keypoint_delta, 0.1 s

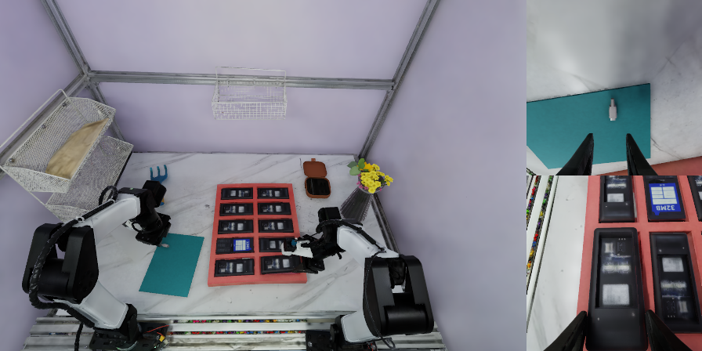R 130 795 313, -62 78 -4, -5 2 100, 55. L -327 802 386, 0 100 -1, 26 1 96, 31. Camera 862, 3 76 65, 100 -3 0

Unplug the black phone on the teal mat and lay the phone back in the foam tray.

R499507503500502516501501486 L500500500501500504499500496
